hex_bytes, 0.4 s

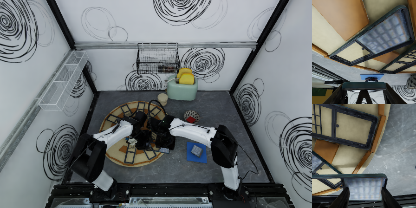R 48 794 337, 0 100 -2, 98 0 -17, 51. L -38 797 351, 46 88 -8, 16 1 99, 54. Camera 885, 0 77 64, 100 0 0

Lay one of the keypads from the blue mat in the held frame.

8007FE7F780080080084B8008008008008008008CA
